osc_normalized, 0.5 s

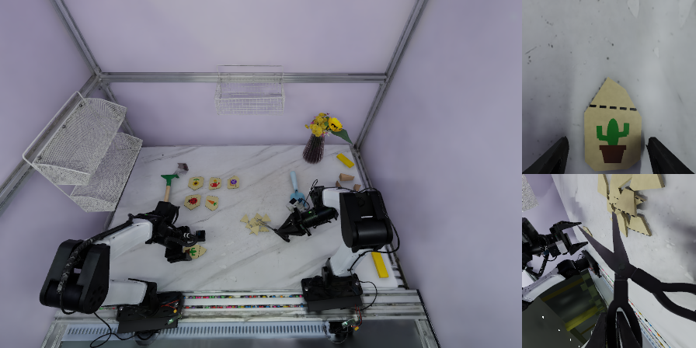R 188 -157 90, -13 88 -45, -21 -47 -86, 8. L 179 193 22, -1 -37 -93, -100 1 1, 72. Camera -179 -38 904, 62 -6 -79, -10 -100 0

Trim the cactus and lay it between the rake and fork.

[0.002, 0.001, 0.000, 0.000, 0.000, 0.000, 1.00, -0.003, -0.001, 0.001, 0.000, 0.000, 0.000, -0.52]
